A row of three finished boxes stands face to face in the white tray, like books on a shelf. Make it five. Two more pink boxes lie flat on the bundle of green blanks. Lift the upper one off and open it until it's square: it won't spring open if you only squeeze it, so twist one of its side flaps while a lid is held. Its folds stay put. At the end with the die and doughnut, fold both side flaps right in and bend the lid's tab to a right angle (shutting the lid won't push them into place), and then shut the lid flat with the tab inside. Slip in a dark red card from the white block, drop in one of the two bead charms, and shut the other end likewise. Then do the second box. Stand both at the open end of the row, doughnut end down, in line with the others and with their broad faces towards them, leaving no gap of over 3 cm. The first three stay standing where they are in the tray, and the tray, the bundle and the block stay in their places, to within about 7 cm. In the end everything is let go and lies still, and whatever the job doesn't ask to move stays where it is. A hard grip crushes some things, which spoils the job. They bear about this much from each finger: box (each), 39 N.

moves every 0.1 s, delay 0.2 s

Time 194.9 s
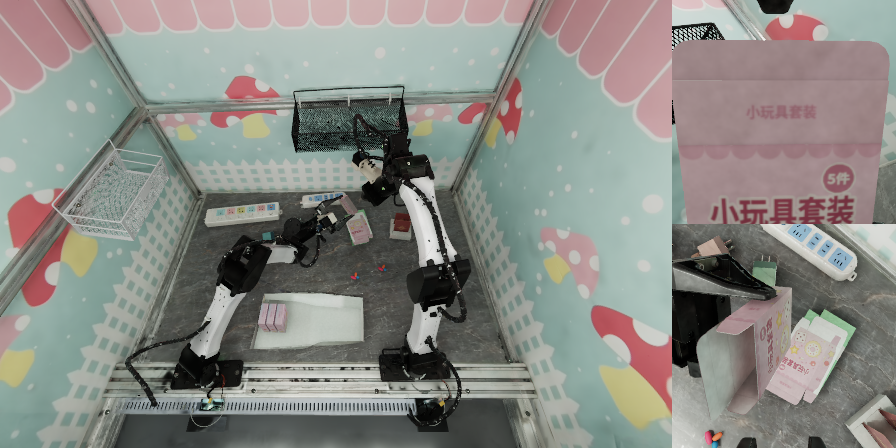C553 R519657394461581543572498569022 L507679404585463537552562441065

R497503496 L501504502
R498502497 L501504502
R499502498 L501503501
L500502501
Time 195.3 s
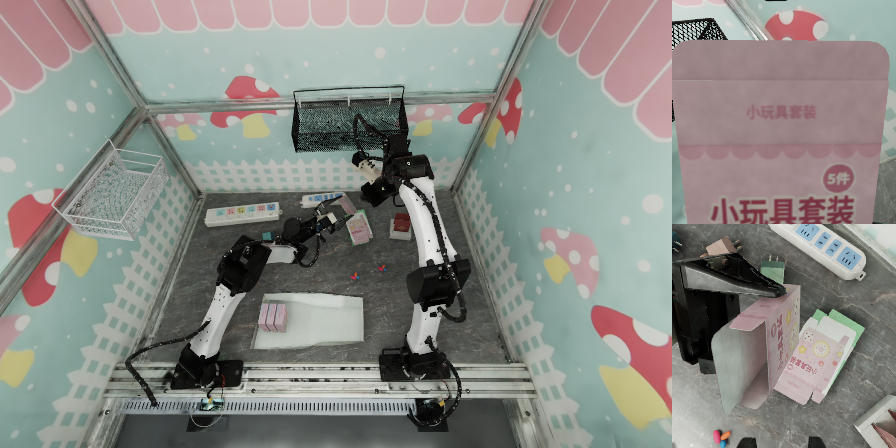C553 R518657393459581542572500570022 L507680404585464537552562441065

hold
hold
hold
hold
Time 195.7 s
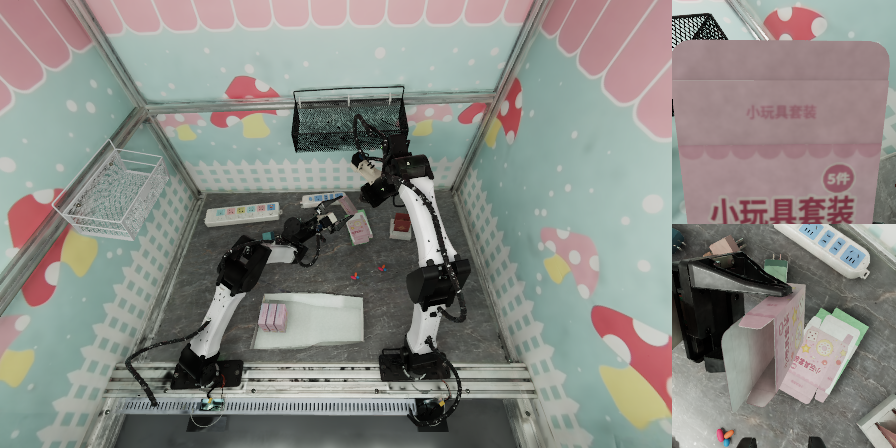C553 R518657392459581541572501570022 L507680405586465538552562441065

R491507496503503497509
R482512493506506495509
R483507493508506495505
R487492500514508496500
R494484508517510497500
R496489508515510496500
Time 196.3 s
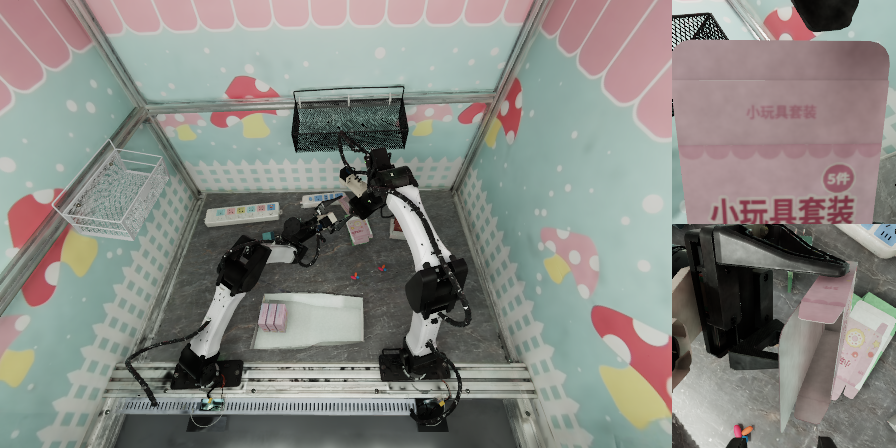C553 R510666387463585538571500570030 L507680405586465538552562441065

R498488508512508497500
R500490511511506498500
R504490512510506499500
R504492511509505499500
